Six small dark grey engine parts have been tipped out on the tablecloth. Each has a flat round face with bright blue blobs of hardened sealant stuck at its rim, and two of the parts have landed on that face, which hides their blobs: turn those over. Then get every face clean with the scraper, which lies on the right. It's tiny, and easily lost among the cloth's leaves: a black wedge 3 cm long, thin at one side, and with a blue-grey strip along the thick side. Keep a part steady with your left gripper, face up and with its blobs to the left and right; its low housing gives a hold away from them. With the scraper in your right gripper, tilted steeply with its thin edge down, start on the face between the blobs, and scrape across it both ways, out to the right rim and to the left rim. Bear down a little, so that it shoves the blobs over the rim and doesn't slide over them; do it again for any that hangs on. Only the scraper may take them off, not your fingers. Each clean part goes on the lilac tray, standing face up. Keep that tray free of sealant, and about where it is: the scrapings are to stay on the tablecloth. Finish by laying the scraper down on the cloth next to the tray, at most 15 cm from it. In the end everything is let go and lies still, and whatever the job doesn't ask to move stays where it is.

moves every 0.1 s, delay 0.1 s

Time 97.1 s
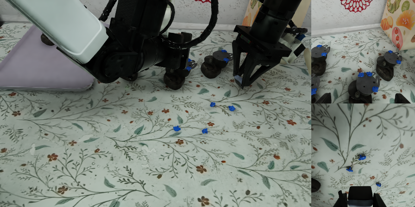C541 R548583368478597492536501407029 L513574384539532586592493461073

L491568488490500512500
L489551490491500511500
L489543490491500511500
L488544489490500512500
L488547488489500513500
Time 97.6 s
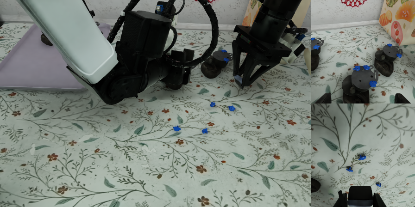C541 R548583368478597492536501407029 L514580384539531587592493461073

L488548488489500513500
L488549488488500513500
L488545489489500513500
L491533492491500511500
L493521494494500508500
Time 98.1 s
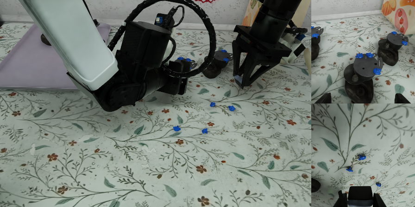C541 R548583368478597492536501407029 L512588382537539584592497461073

L495513496496500505500
L497509497497500504500
L498506498498500502500
L499503500
hold
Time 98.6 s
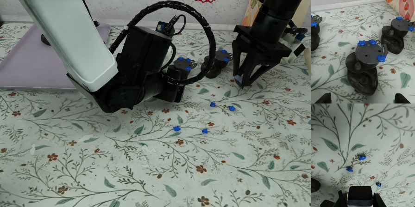C541 R548583368478597492536501407029 L510591381536543583592500461073

hold
hold
L501498501
L501498501
L501498501
hold
L501498500
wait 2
L504498506
L507497512502500498500
L511503520
L514508525
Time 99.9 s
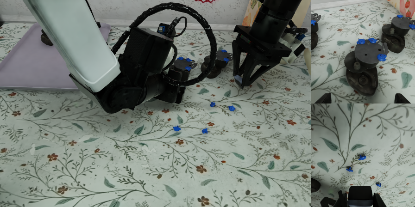C541 R548583368478597492536501407029 L512593382535544582592500461073

L513511528502500498500
L511511530502499498500
L506507523502498499500
L503504515
L501499508
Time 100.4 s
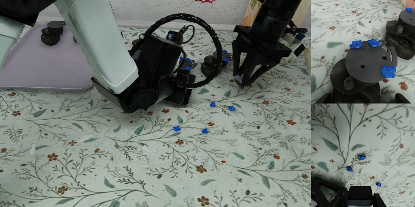C541 R548583368478597492536501407029 L516601390534545582592500461073

L500495507
L500492507
L500492507
L500492507
L500492507
L500493506
L500495505
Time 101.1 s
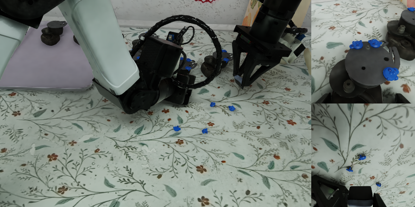C541 R548583368478597492536501407029 L516600391534544583592500462073

L500498502
hold
hold
hold
hold
L500501500499500500460
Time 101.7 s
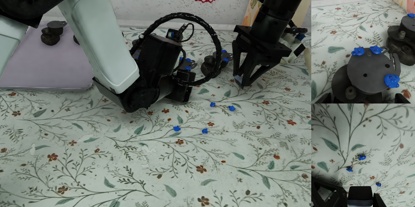C541 R548583368478597492536501407029 L516600392535543584592500462073

L500501500499500500460
L501501499499500500460
L503501498499501500460
L502501498499501500460
L502501498
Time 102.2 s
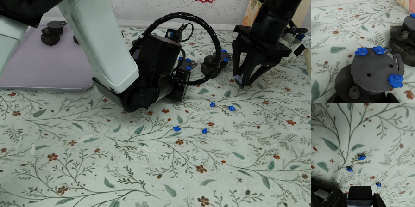C541 R548583368478597492536501407029 L515600392533543584593500463054

L505478506505499495490
L508454513512498491490
L508452511510499493490
L509450509509501494490
L512444501508508494490
L515437493509515494490
L518431486513525492490
L523424483519533489490
L523426482521538488490
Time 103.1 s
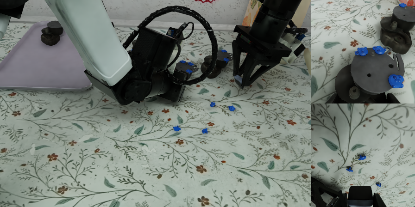C541 R548583368478597492536501407029 L515599386545550574585501448054

L524428481522540488490
L523436476520542488490
L523443471518543489490
L524443472518545489490
L525442472518546489490
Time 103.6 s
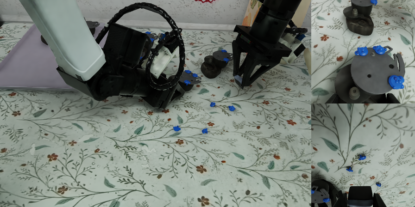C541 R548583368478597492536501407029 L514599379571551549558498419054

L523452470516545489490
L521461469513543489490
L519464472512539488490
L517466475512536488490
L516470480512530487490
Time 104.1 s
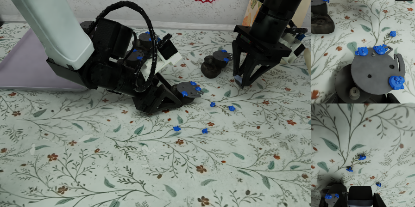C541 R548583368478597492536501407029 L515599371584550520525498403054

L514474482511526487490
R487499497496502506490 L510479484510520487490
R474498494492503512490 L507485482509517488490
R455494495491503521490 L506488482506514489490
R441492494490503528490 L505490482504512490490
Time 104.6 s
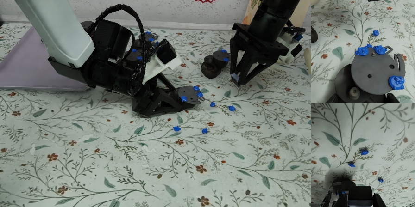C541 R544582368470595490535501406029 L515599369589545512511504401054

R441499489490502527490 L502499480499509495490
R447505487490502524490 L499507479495506499490
R460515487492501517490 L500506481494506499490
R470523488492501512490 L501504482494506498490
R483517490495500507490 L499507481493505499490
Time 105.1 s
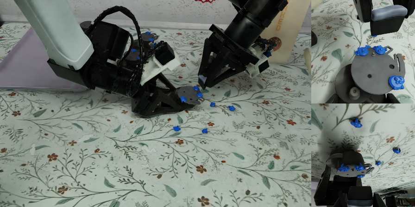C541 R527584364448583482534501406029 L515599369589544511510505401054

R492509491498500504490 L498511480492505501490
R497503493 L498511480492505501490
R497501494 L498511480492505500490
R496498496 L498511480492505500490
R496497496 L498511480492505500490
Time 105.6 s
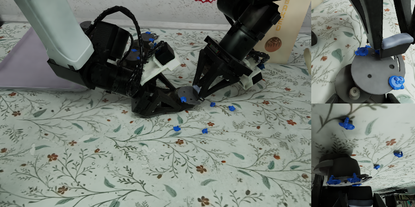C541 R526587363447583481533500406029 L515599369589544511510505401054

R496497496 L499511480492505500490
R497497496 L499511480492505500490
R497497496 L498511480492505500490
R498496498 L497510481492504501490
R498496499 L497510482492503501490
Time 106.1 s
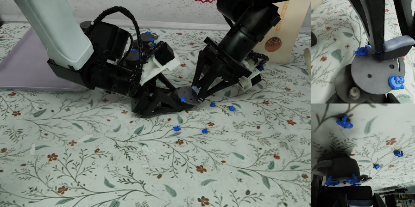C541 R525587362446582480534499406029 L515599369590543510509505401054

R499497500 L497510484492503501490
L497510484492503502490
L498510486492502502490
L498509488494502502490
L498509488494501502490
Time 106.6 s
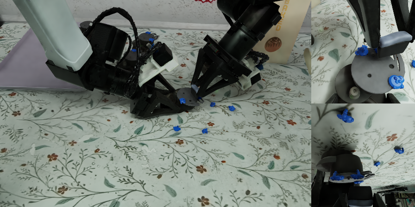C541 R525586362445581481534500406029 L515599368590542509508504400054

L499509488494501502490
L499509489494501502490
L499509489493501502490
L499509489493501502490
L499509489493501502490
L499509489493501502490
L499508489493501502490
L499509489493501502490
L499509489493501502490
R496502504498497504490 L501500499497500499490
R492502509496495508490 L504492510500499496490
R493509509497496509490 L504493509500499496490
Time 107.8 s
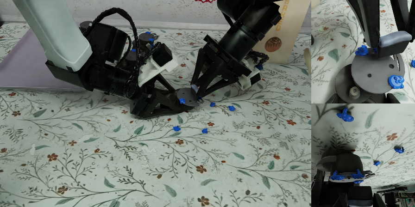C541 R524585362443580479535501406029 L515599368590542509508504400054

R495518507497498507490 L504493508500499497490
R499514499497500503490 L501502506498497501490
R499507496 L497510503495495504490
R497505487495500500490 L495514502494495505490
R496504478493499499490 L493518500493494506490
